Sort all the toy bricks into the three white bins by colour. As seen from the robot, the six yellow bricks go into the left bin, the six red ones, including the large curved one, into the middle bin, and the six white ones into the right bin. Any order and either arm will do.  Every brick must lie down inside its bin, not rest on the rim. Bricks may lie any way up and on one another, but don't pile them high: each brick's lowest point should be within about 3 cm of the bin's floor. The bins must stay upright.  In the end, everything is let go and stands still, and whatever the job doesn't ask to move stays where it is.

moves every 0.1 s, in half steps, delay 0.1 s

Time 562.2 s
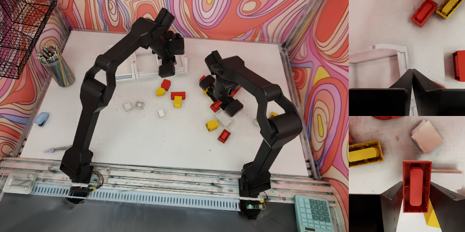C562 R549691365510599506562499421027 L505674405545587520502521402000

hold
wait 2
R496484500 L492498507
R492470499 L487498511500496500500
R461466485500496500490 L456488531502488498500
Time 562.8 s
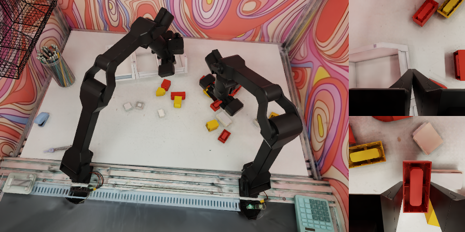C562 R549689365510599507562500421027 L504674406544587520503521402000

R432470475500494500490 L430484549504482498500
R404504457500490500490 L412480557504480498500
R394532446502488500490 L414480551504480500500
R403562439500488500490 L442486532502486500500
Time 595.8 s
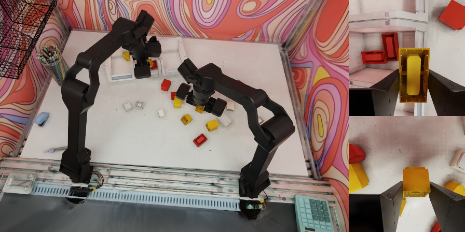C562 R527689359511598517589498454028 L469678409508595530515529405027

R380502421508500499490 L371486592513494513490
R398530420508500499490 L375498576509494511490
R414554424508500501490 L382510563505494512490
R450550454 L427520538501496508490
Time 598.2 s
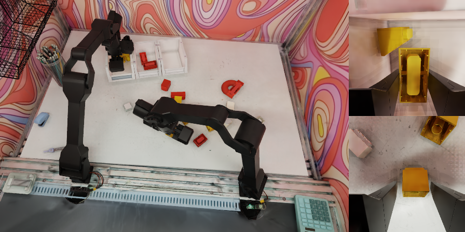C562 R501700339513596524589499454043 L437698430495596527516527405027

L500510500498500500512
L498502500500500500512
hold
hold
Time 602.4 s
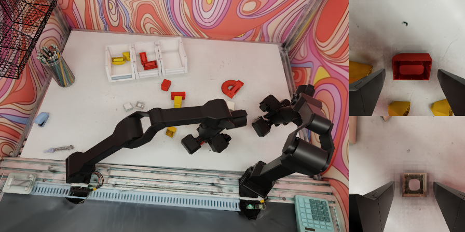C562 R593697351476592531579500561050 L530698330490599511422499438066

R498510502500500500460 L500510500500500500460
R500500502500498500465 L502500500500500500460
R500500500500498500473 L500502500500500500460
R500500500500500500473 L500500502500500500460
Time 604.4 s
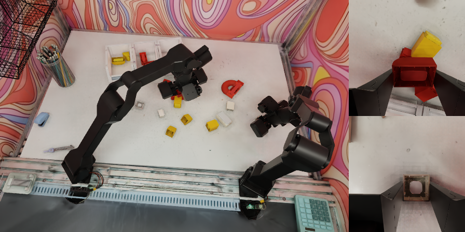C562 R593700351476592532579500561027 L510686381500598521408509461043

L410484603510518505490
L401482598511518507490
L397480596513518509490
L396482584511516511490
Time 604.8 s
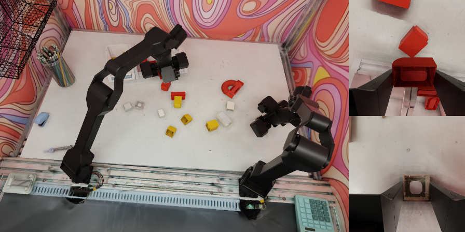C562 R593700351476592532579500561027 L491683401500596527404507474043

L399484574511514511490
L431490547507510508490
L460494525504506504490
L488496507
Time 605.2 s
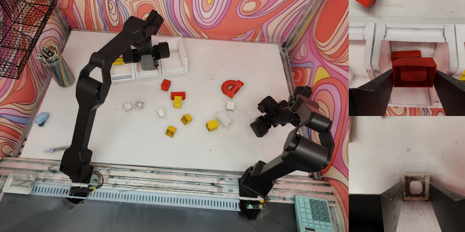C562 R593700351476592532579500561027 L474681414497594533402503483043

L496500502
hold
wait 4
L500522500496500502490
L502544502492500503490
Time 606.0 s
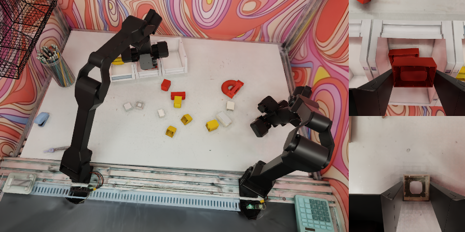C562 R593700351476592532579500561027 L473681415497594533402503483043

L500554502492500505490
L500550502492500503490
L500536502
L502522502
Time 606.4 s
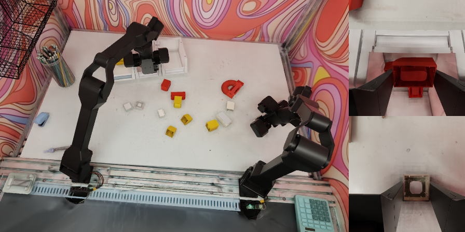C562 R593700351476592532579500561027 L474690415495596528401500483043

L502510500498500502514
L500504500498500502513
L500502500500500500512
hold
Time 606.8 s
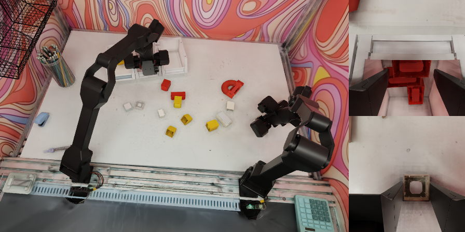C562 R593700351476592532579500561027 L474693415494596527401499483056

hold
hold
hold
hold
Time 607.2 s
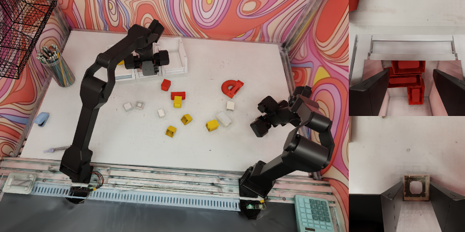C562 R593700351476592532579500561027 L474693415495596527401499483054

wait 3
R500480504 L500484496502498498500
R500460506 L499468492504496496500
R495436542500504498490 L503456456501486490500
R489424569500508498490 L502452424499476482500
R479436600502512498490 L496460392494466478500
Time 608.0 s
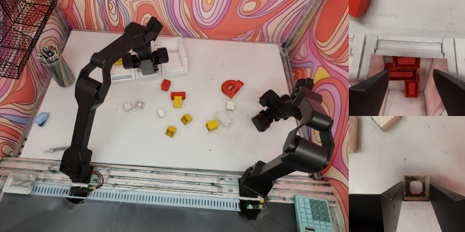C562 R592692356476592531580500560027 L473686409497596528403504477054

R468458609502512498490 L493468376490460477500
R451468616504512498490 L482484363486458477500
R441468617506514500490 L477492359486458477500
R426470614508514501490 L472508364486460479500
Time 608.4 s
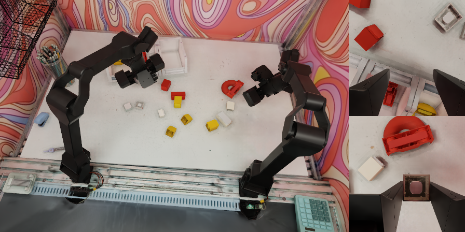C562 R585684378481592533585498553027 L471680384505597522415516450054

R416472611508514503490 L468514370487462483500
R401474602508512505490 L475516412491474489500
R393474596508514505490 L486510451494484494500
R380474587511514509490 L497504482498496496500
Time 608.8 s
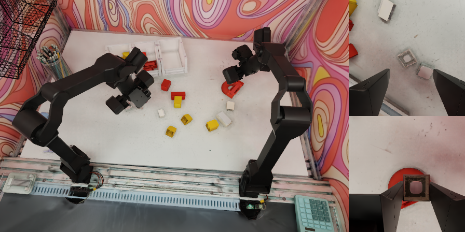C562 R567680399483590539589497545027 L466682363510598517430519431054

R370474580511514511490 L498500494
R359478569511512513490
R348478562511512515490
R343480544511512517490
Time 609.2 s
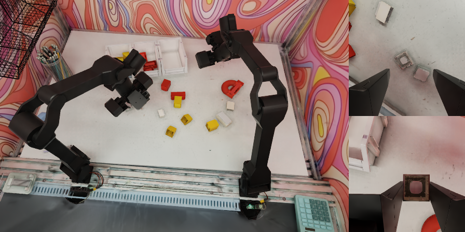C562 R540677414481586547593500537027 L465682361511598517431519430054

R336480534512512521490
R343492518507510519490
R354504509505510518490
R406516501501508512490
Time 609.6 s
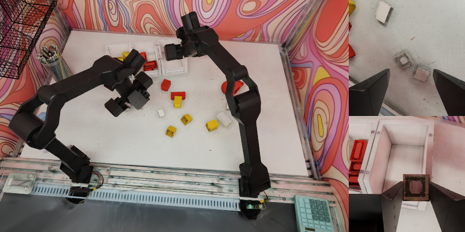C562 R511676420476581553595509530027 L465682361511598517431519430054

R454518499498504506490
R490510503
hold
R500496500
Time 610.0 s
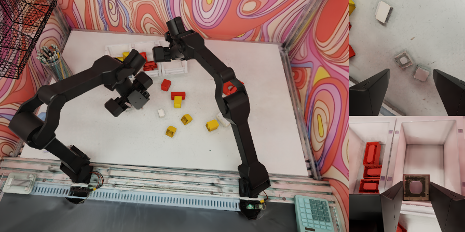C562 R499680420474581553595513527027 L465682361511598517431519430054

R500494500
R498496500
hold
hold
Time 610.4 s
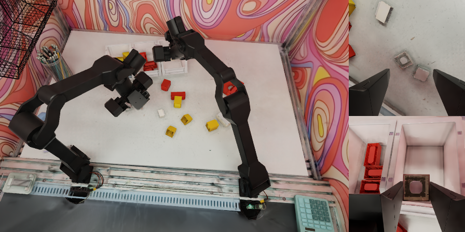C562 R499679420474580554595513527027 L465682361511598517431519430054

hold
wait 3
R498526498496500498490
R500550500494500496490
R500560500492500495490
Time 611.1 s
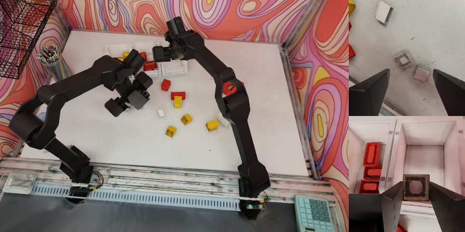C562 R499682420474581552596513527027 L465682361511598517431519430054

R500556500492500497490
R500538502
R500526500498500498490
R500512500498500498514
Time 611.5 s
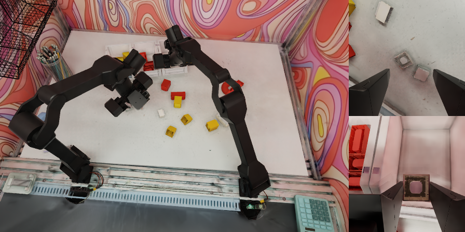C562 R499691420476584549596512526027 L465682361511598517431519430054

R498504500498500498513
R500502502500500500512
hold
hold
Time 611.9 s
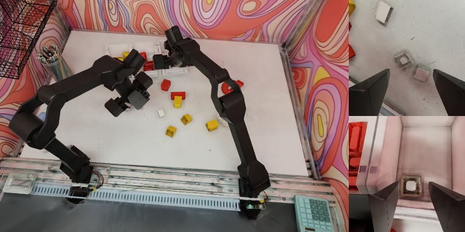C562 R499693420477585548596512526038 L465682361511598517431519430054

hold
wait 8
R504480502 L502488502500496500500
R508462499504500502500 L504476502500492500500
R550430500506506500500 L517476511498466496494
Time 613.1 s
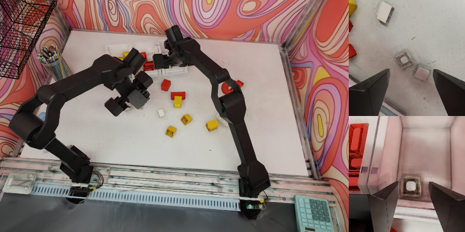C562 R499692420477584548596512526038 L465681361511598517431519430054

R590414501504510498500 L532484520493442492494
R632442498498514494500 L548496524493422486500
R648480491493514490500 L554506526493414486500
R649508477487516489500 L558512526495410484500
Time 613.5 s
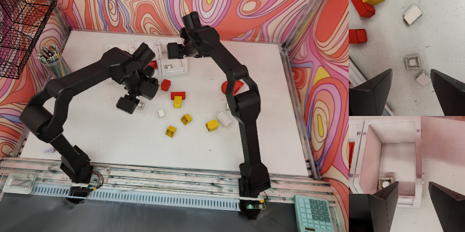C562 R519677420482584551598509519038 L473678365509598518467520408048

R648510471487516489500 L558512524495408484500
R641508457487516491500 L558516520495408484500
R637510450485514493500 L561518517497410482500
R630512440485514493500 L561522513497410482500
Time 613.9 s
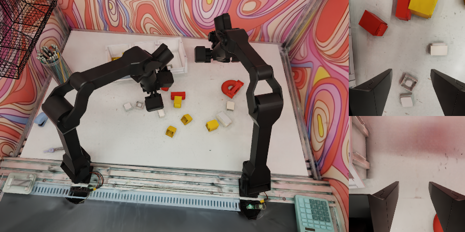C562 R549679413493589545600504507038 L484681370506598520531517406048

R625514432486516495500 L563522513496410480500
R611514427486516495500 L565522509498410480500
R601514426488514495500 L565526507500410480500
R566510445490508497500 L560528503500414480500
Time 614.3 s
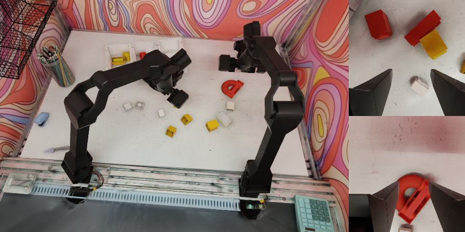C562 R573681400501593537600501496038 L497685372504597523582510443048

R536506467494504498500 L556528502500418478500
R511502487 L540520501501444484500
R504500494 L524512500499468492500
L508504501500490498500
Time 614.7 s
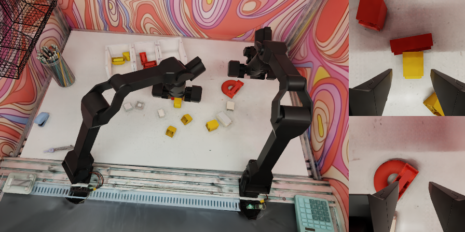C562 R580681394503594533600499493038 L507690372503596526599500487048

hold
hold
hold
hold
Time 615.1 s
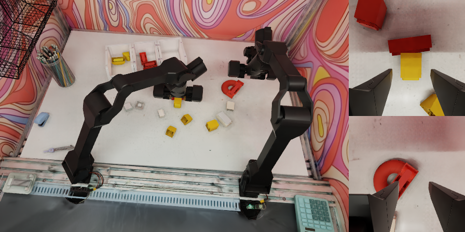C562 R580681394503594533600499493038 L507691372503596526600500490048

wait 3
L500522504
L503540510
L501546510
L501540508
L500522504500500500460
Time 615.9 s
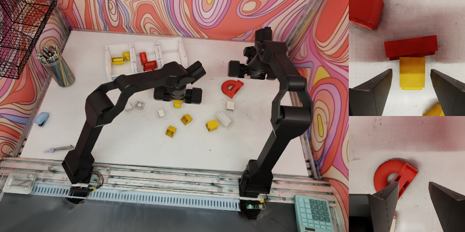C562 R580681394503594533600499493038 L507697373503596526600500490048

L502510502500502500460
L500502500500502500466
L500500500500500500473
L500502500498500500473
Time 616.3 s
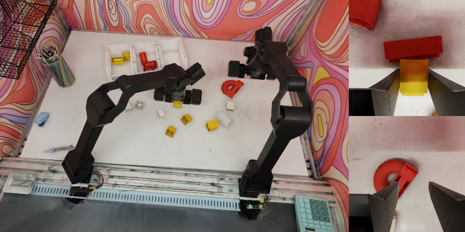C562 R580681394503594533600499493038 L508699374503596527599500490027

L500502500500500500473
hold
hold
hold
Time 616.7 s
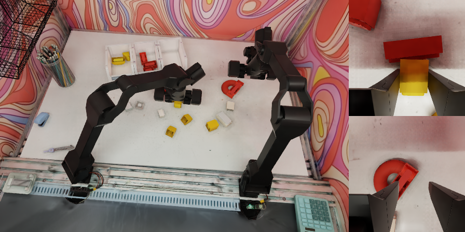C562 R580681394503594533600499493038 L508699374503596527599500490027

hold
L498484500
L500468500
L500458500
L502452500
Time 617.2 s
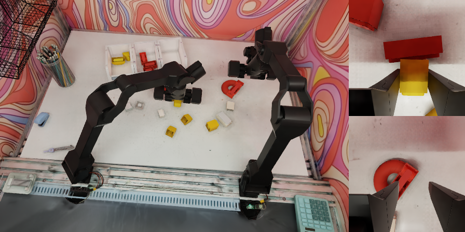C562 R580681394503594533600499493038 L507696374502596526599500490027

L500462500
L502476500
L502490500
L500496500
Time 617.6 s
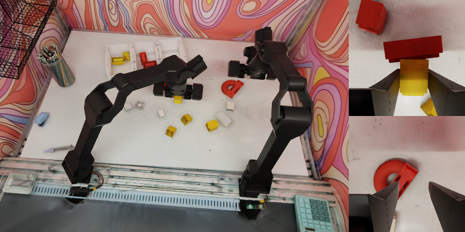C562 R580681394503594533600499493038 L507690374503596526599500490027

L500496502
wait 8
L502488500
L502480500500502498490
L519472509505514490490
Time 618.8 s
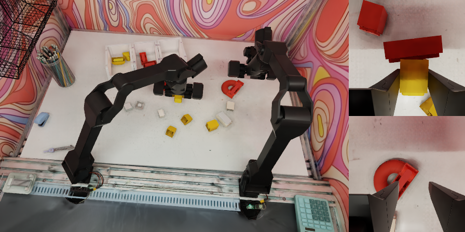C562 R580681394503594533600499493038 L508688374503596527599500489027

L531472516509526483490
R494488500 L542502521518540477490
R490474499500498502500 L544530521524546474490
R451464492503488508515 L539540517530548474490
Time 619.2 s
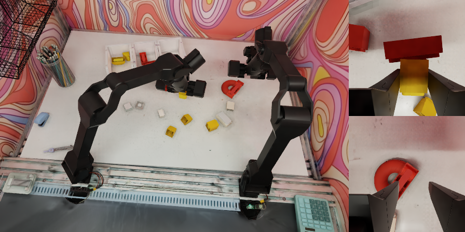C562 R579680394503594533600499494038 L514686377522592532594489469027

R416464482503480512515 L531530512532548473490
R383472469503474516506 L518522501538548477490
R372478458503470518500 L512514493543546479490
R370482446501468518500 L497506482547544480490
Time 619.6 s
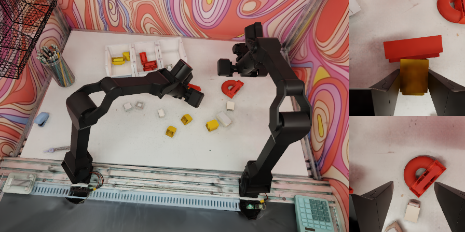C562 R562674389490593534599508508053 L520692379549577540576484437027

R373480439499468518500 L490498475551544480490
R380480431500468520500 L477488464555540482490
R386480424500468520500 L471480456559538483490
R393482416497468518500 L460470445561536485490
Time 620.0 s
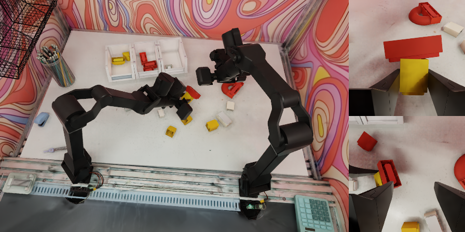C562 R537670376470591529593521530053 L517691373572553545552502415027

R399484411495468516500 L451464438565532485490
R413484408495470516500 L443458430565526487490
R423486412495472516500 L440456428563524489490
R451490438495480510500 L456470447542516493490
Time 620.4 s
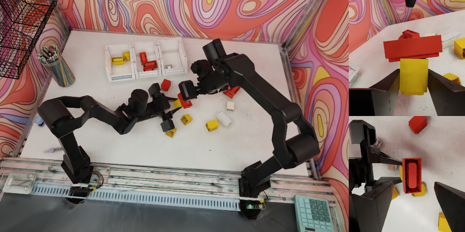C562 R518666359454587519582532548053 L508683361586525545534536413027

R473494466496488506500 L476482470524508496490
R493496488 L491494487508502499490
R496500496 L498500494
L500500500
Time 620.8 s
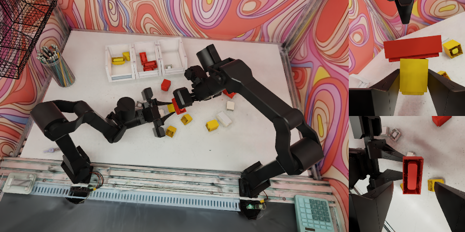C562 R513665352450585513577537553053 L503679355589515542530549418027

hold
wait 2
R486522501
R472548502
R472554504
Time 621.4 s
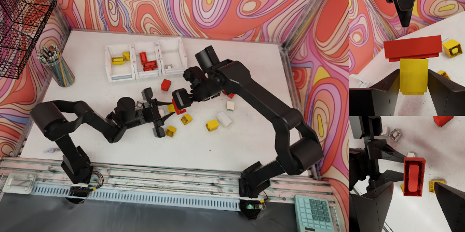C562 R512666352449585514576537553053 L503679355589516542530549418027

R476542506
R486522505500502500460
R494510504500502500460
R500504502500500500461
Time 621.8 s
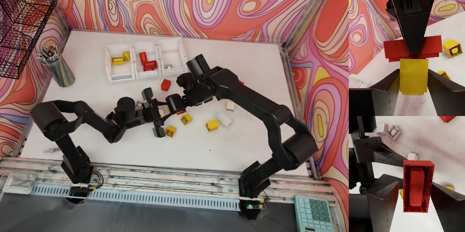C562 R507675353449585514577537553033 L503679355589516542530549418027

R500500500500500500472
R500502500500500500473
R500502500500500500473
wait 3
R504498500
R504494500
R510482497 L492498499
